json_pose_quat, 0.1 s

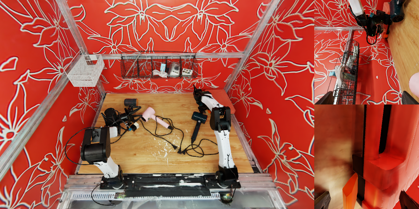R 512 -370 42, 12 -68 -73, 5 -72 69, 87. L 369 185 210, 42 -91 -1, -1 0 -100, 85. Camera -137 68 877, 65 0 -76, -1 -100 -1
{"right": {"position": [0.512, -0.370, 0.042], "rotation": [0.368, 0.928, 0.047, 0.044], "gripper": 0.087}, "left": {"position": [0.369, 0.185, 0.210], "rotation": [0.146, -0.154, 0.693, -0.689], "gripper": 0.085}}

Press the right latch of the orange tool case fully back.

{"right": {"position": [0.519, -0.375, 0.051], "rotation": [0.377, 0.923, 0.039, 0.065]}, "left": {"position": [0.368, 0.185, 0.210]}}
